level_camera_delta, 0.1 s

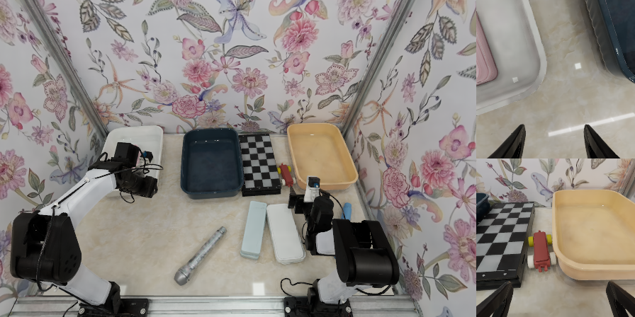R 252 789 512, 0 28 96, 100 -1 1, 94. L -319 766 499, 9 92 38, 98 -1 -21, 59. Camera 888, 1 77 64, 100 -1 0

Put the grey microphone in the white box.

R500500500 L530503467501511501499
